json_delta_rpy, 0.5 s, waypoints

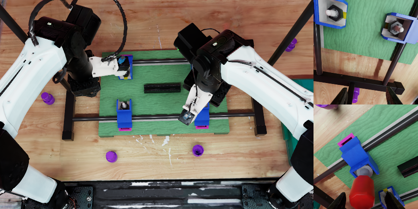R 264 -104 116, 1 -1 -100, 56 83 0, 55. L 294 201 133, 0 0 -100, -97 -23 0, 49. Camera -7 3 846, 32 3 -95, -1 -100 -3

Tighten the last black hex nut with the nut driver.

{"right": {"position": {"x": -1.3, "y": 1.8, "z": 0.3}, "rotation": {"roll": 0.5, "pitch": 0.5, "yaw": -0.1}, "grip": 0.58}, "left": {"grip": 0.53}}
